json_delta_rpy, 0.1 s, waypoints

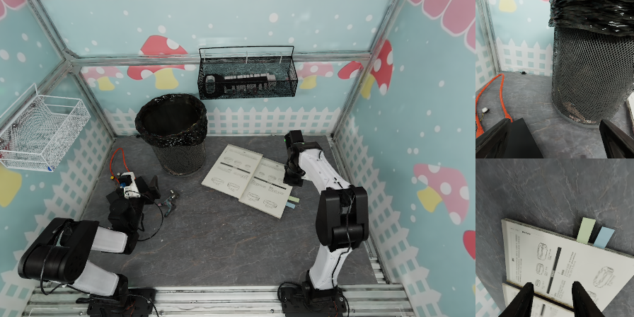R 395 -280 118, 24 -9 -97, -94 24 -26, 38. L 374 290 143, 100 2 -7, 3 -99 10, 93. Camera -115 -62 882, 63 -1 -78, -1 -100 0

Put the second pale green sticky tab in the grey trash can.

{"right": {"position": {"x": -23.4, "y": -11.7, "z": -32.9}, "rotation": {"roll": 2.0, "pitch": 8.6, "yaw": -2.7}, "grip": 0.39}, "left": {"position": {"x": -0.2, "y": -0.2, "z": 0.0}, "rotation": {"roll": -0.2, "pitch": 0.3, "yaw": -0.8}}}
